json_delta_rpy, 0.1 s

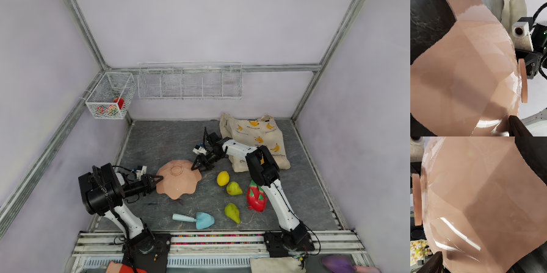R 332 102 53, -40 79 -46, 22 -40 -89, 57. L 267 286 56, 46 -83 -33, 12 -31 94, 48. Camera -121 49 882, 64 0 -77, -1 -100 -1

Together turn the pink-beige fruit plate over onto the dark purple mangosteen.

{}
